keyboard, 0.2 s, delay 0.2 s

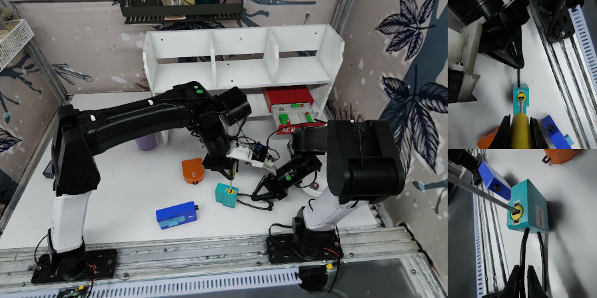R 90 645 372, -75 62 -24, 23 58 78, 6. L 16 551 390, 32 94 -12, -29 -3 -96, 19. Camera 712, 0 76 65, 100 1 0

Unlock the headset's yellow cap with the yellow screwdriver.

R> x6 L> f4 x19
